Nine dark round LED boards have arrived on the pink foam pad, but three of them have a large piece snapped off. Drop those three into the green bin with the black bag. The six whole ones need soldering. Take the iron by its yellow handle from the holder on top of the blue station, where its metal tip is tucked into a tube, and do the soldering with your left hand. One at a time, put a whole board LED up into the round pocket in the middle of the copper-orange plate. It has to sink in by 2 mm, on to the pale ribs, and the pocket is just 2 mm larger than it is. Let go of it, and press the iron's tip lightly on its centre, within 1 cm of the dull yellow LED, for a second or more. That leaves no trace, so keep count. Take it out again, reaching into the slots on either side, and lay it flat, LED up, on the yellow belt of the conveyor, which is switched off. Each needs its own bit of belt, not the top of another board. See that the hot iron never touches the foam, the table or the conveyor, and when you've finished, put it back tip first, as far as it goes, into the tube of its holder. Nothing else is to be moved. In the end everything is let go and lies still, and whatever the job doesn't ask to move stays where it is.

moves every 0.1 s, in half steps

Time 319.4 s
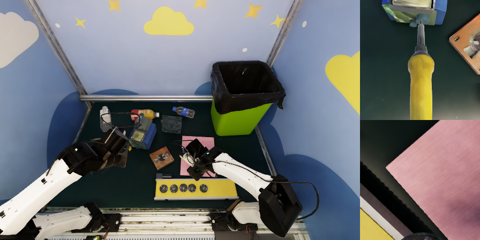C550 R521701331481597517566499575039 L440661336505584555599502487014

R576490446500474500490 L506506530544492491490
R576492441498472499490 L505506532544492491490
R576494441498472499490 L507502533545492489490
R577496439496472499490 L508502535545492489490
R570520441496472499490 L509502538549492489490
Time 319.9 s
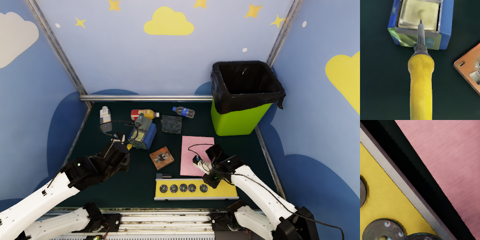C550 R537700323479596517559498580039 L440666338505570571599503489014

R558540443496472499490 L508500540552492488490
R543546450494474500490 L510494536547492488490
R521538467496478500490 L511492545538494489490
R504524484499482502490 L512492552530496490490
R495520492503486503490 L512498552523498491490
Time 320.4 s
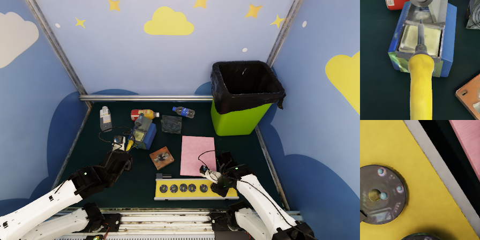C550 R545708316480597512552501585039 L440670344505556583600502493014

R493516497503492503490 L510502547517498494490
R494512500502494505490 L514502535513502494490
R493504502502494505516 L515502529511504493490
R494500500502494505516 L514502525509504493490
R493500502503494503512 L515498523509504493490
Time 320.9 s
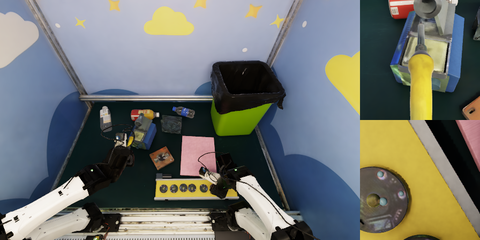C550 R544710316479597512551500586053 L440672350502553585600503496014

R494498498 L515500523507506494490
R497498497 L513502522507506494490
R497498497 L513502518507506494490
R498498495 L515500512507506494490
R498500495 L514498508507506494490
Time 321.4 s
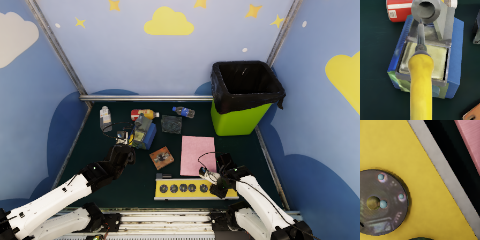C550 R544710317478597513550500587054 L441673353503553585600502495014

L511496504507504494490
L509498504506504496490
L509498504504504495490
L507498503504504495490
L506494502504502495490
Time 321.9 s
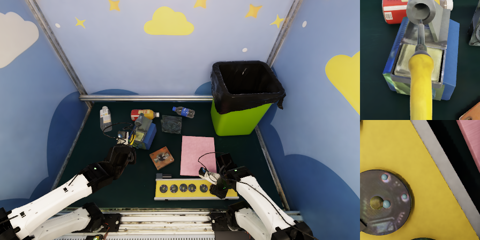C550 R544710316478597513549500587054 L442673353505552585600501493014

L504496501
L500494500
L500496500
hold
hold
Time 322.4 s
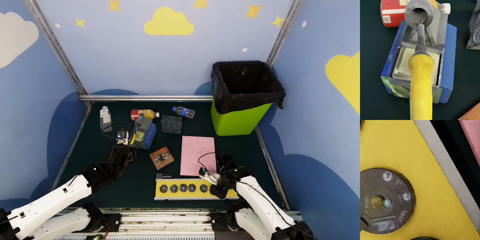C550 R544710316478597512549500587054 L442672354506550586600500493014

hold
R500484500
R500468500
R499444504
R498422510
R498422510
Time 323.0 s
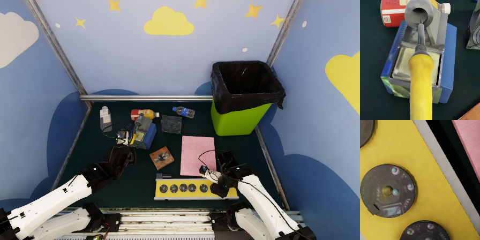C550 R544703316478597512549500587054 L442673354506550586600500493014

R499434502
R500458496
R501474498
R499484502
R498486506
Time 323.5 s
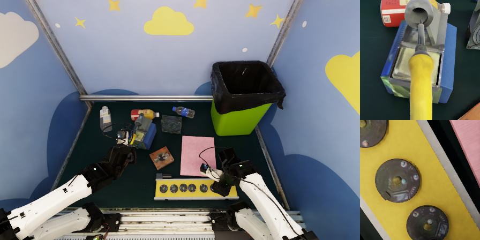C550 R544698315478597510549502587054 L442673354506550586600500493014

R496484509
R498484512
R498486510
R500492506
hold
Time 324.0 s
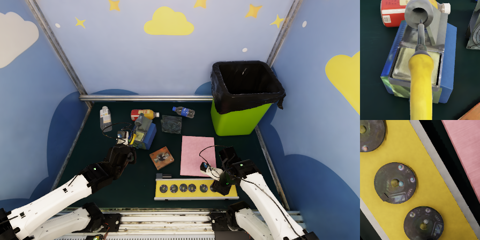C550 R544697316478597512549500587054 L442673354506550586600500493014

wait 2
L500500504
L500502511497500501490
L501502515
L504500519
L507492520
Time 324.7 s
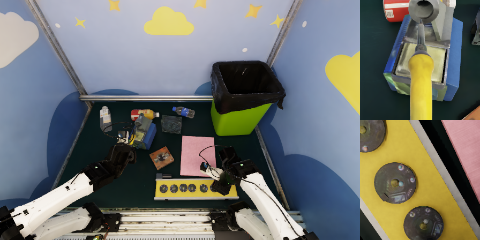C550 R544696316478597512549500587054 L441675355504553585600501495014

L510486523
L512482526505504498490
L513478527506504496490
L513474528508504495490
L515472529508504495490
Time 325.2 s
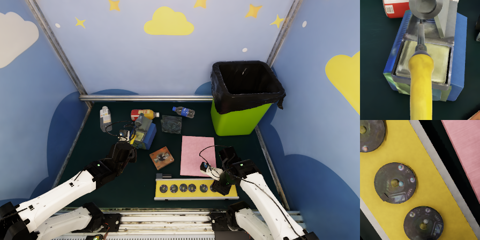C550 R544696316478597512549500587054 L441677357503555584600502495014

L514470531508504495490
L516470532508504495490
L516468532508502495490
L516466532509502493490
L516466532511504493490
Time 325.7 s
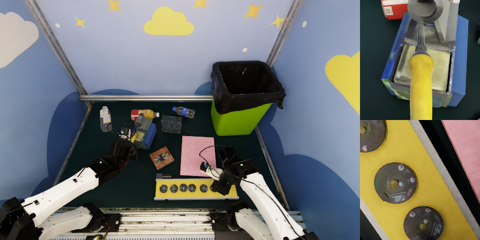C550 R544696316478597512549500587054 L441678360503555583600502495014

L513466533511504493490
L516468532510504495490
L515468534510504495490
L515468534508504495490
L515468534511502493490
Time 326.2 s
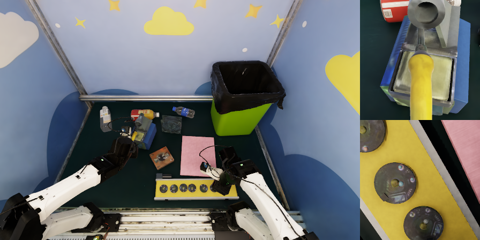C550 R544696316478597512549500587054 L441679363503556583600503494014

L515468534511502493490
L516468532511504493490
L513468533510504495490
L514466535510504495490
L514468535510504495490
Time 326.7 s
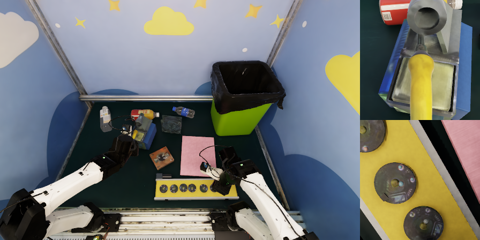C550 R544696316478597512549500587054 L441680365503555583600502494014

L514468535511504493490
L513468528511502493490
L514466525511502493490
L516464521510504495490
L514464520510504495490
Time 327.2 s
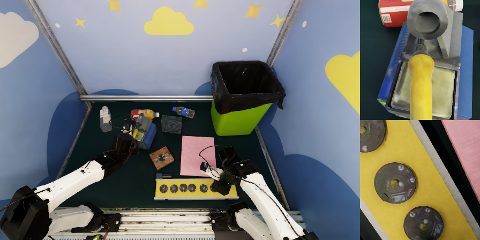C550 R544696316478597512549500587054 L441680367503555583600502494014

L514464520508504495490
L514466518508502495490
L513466518508502495490
L511466515511502493490
L510468512511502493490
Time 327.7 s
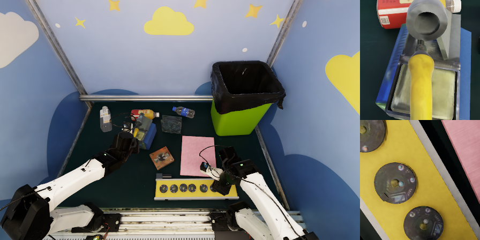C550 R544696316478597512549500587054 L442679368504556583600502494014

L508472512510502495490
L507476511510500495490
L505478508508500495490
L502482507508498497490
L500486504505498498490
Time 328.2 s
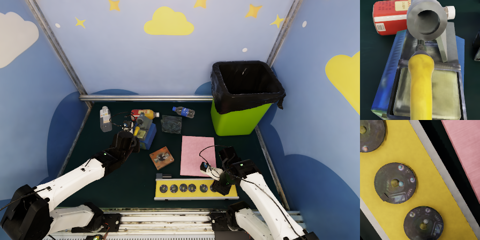C550 R544696316478597512549500587054 L443677369506554584600501492014

L499488504
L499490504
L499490504
L497492503
L497492501
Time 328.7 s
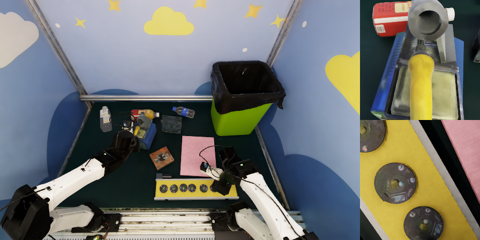C550 R544696316478597512549500587054 L443677369506553584600501492014

L497494501
L497494501
L497494501
L497494501
L496496500
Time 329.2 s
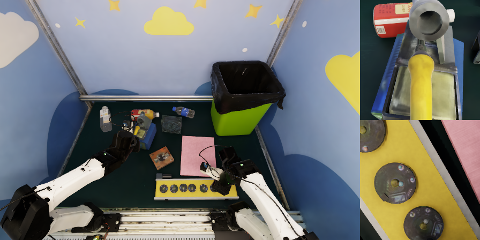C550 R544696316478597512549500587054 L443677370506553585600500492014

L496498500
hold
hold
hold
hold
hold
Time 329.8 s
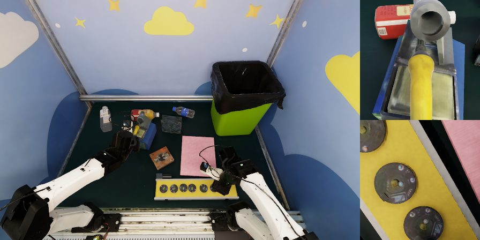C550 R544696316478597512549500587054 L443676370506552585600501493014

hold
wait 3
L500504496
L500506496
L500508494
L499512491
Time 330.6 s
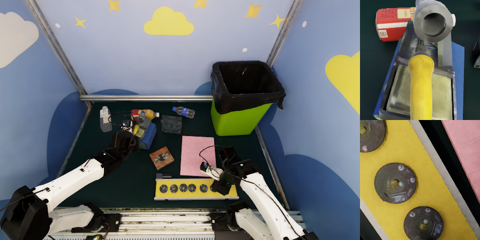C550 R544696316478597512549500587054 L443675370506551586600500493014

L500516489
L498520489
L499526487
L497530484
L498530482
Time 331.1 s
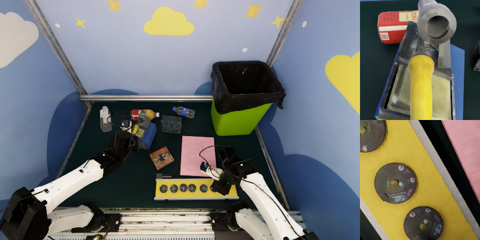C550 R544696316478597512549500587054 L442674370505550587600500494014

L498532482495502502490
L500530483495502502490
L501530485493502502490
L502528488492502503490
L502528488492502503490
L502528488492502503490
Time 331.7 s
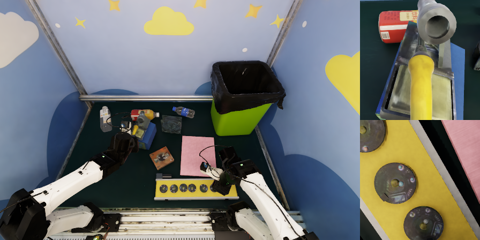C550 R544696316478597512549500587054 L442675369505549587600499494014

L502528490492502503490
L502528490492502503490
L501524492492502503490
L503520493493502502490
L501514496
